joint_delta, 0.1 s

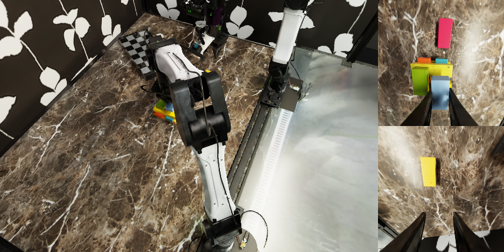R joints 0 94 67 -62 1 -77, 285 -310 76, -1 0 -100, 96 -26 -1, 50. L joints -44 122 104 -66 5 45, 306 -12 82, 1 -16 -99, -100 -2 -1, 27. Camera 27 455 740, 24 -51 -83, -91 -42 0

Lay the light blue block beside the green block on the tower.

R500500500500500500501 L494506518484510499489
